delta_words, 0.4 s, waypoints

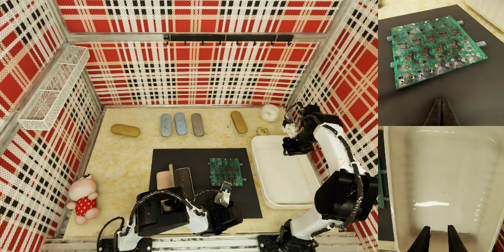R 431 720 452, -2 99 16, 99 0 11, 20. L 163 875 326, 32 49 81, 93 1 -37, 3. Camera 895, 1 77 64, 100 -1 0

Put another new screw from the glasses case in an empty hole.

R right 0 tipaway 0 open 1 L up 50 away 6 tipnear 6 cw 6 tipleft 4 close 3
